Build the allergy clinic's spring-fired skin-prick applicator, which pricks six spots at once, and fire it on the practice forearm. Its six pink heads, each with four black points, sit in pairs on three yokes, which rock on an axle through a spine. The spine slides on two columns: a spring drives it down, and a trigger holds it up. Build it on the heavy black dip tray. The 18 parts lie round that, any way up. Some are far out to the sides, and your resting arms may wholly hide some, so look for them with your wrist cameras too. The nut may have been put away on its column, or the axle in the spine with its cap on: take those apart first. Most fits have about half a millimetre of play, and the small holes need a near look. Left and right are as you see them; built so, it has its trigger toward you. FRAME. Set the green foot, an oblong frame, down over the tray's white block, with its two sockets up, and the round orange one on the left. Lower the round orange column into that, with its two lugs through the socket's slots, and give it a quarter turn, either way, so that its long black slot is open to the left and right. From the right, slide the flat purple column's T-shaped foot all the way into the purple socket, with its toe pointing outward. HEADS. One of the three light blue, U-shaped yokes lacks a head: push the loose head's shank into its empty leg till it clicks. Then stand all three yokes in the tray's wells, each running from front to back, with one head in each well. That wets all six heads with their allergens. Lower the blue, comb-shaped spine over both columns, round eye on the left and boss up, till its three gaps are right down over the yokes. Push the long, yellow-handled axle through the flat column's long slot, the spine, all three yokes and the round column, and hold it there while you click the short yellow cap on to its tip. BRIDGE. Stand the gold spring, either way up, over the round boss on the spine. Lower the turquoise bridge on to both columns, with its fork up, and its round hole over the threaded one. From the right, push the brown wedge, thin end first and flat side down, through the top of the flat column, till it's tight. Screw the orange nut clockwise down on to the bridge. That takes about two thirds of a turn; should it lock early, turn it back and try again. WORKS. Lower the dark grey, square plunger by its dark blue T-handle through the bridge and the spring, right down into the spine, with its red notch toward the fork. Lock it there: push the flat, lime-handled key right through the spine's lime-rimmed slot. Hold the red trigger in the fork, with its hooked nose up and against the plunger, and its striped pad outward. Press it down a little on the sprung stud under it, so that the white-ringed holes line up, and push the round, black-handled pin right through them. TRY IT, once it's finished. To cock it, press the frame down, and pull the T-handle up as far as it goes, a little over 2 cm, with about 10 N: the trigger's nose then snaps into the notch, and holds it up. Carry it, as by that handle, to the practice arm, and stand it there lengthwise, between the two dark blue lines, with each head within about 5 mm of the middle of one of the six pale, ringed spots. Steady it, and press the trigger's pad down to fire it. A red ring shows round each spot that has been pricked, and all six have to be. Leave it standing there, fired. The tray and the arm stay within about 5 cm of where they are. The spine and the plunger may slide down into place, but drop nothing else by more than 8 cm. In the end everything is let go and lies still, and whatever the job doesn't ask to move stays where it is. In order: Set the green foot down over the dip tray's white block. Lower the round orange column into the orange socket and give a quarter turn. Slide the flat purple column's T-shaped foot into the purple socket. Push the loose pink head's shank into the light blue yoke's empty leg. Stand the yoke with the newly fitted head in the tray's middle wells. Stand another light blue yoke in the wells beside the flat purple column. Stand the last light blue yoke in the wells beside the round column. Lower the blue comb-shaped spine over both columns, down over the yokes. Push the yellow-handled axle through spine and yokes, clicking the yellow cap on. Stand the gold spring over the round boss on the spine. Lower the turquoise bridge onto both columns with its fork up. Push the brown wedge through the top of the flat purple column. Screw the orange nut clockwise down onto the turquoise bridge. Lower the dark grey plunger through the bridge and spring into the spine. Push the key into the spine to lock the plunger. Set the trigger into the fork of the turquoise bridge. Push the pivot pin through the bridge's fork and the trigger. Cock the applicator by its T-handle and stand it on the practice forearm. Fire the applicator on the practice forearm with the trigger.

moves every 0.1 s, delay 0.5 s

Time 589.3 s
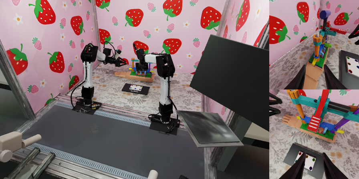C535 R514680574496574567600498508044 L478677610595526517518502402046

R501508498506503503500 L498494492
R501507498505503502500 L498497495
R501509496503502501500 L499501497
R501509495 L499503499
R502510495501501501500
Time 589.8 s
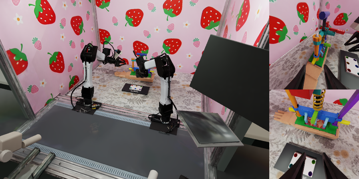C535 R515690571499572570600498503044 L478676609595526516516502401046

R502511495500501500500
R502511495
R502512494499502500500
R503513494
R502512494
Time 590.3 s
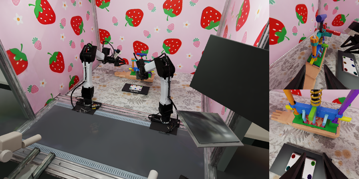C535 R516694571500570572600499501044 L478675607595526515515501401046

R502509495
R501507496
R501506496
R501506496
R501506495
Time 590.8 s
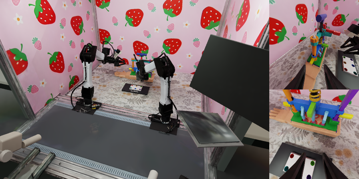C535 R516696570501570571600499500044 L477675607595526515515501401046

R501505496
R500502498
hold
hold
hold
hold
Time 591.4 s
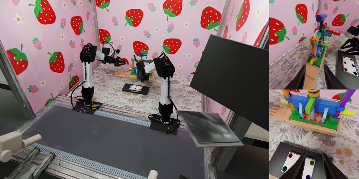C535 R517698569501571570600499499044 L477675607595526515515501401046

hold
hold
hold
hold
hold
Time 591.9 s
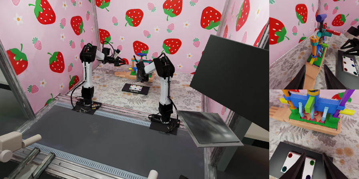C535 R517698569501570571600499499044 L477675607595526515515501401046

hold
hold
hold
hold
hold
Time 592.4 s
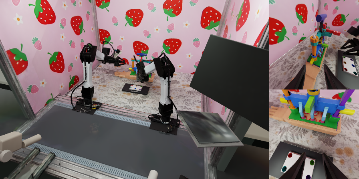C535 R517698569501570571600499499044 L477675607595526515515501401046

hold
hold
hold
hold
hold
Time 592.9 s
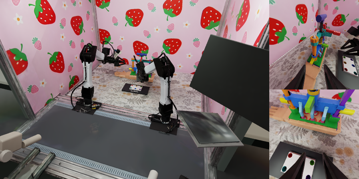C535 R517698569501570571600499499044 L477675607595526515515501401046

done
